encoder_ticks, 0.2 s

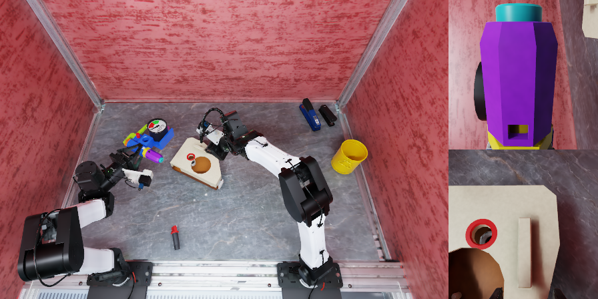R joints 31 118 87 -19 -22 -23, 426 25 110, 32 62 -71, 89 -46 0, 31. L joints 13 84 22 56 46 96, 367 259 182, 83 -56 -8, -5 7 -100, 36. Camera -83 -38 924, 52 1 -85, 1 -100 -1
2403,3390,3043,1837,1794,1790,31,2193,3001,2301,2681,2571,3135,36

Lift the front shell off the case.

2406,3390,3041,1846,1794,1796,30,2193,2998,2300,2683,2568,3129,0
